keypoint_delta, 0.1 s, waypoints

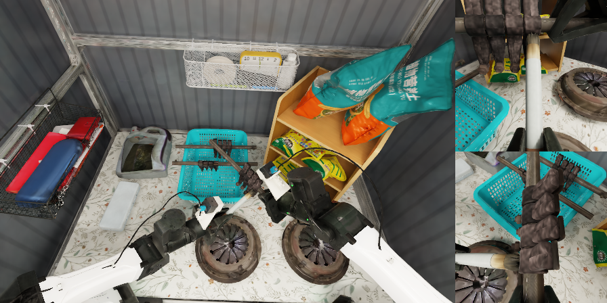R 118 606 322, -48 66 58, 77 -1 64, 16. L 10 662 289, 83 20 52, 53 -1 -85, 15. Camera 871, 2 78 62, 100 -2 0

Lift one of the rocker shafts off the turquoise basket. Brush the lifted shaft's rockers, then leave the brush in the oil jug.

R500499501512501508488502488 L503516504491511511506511486
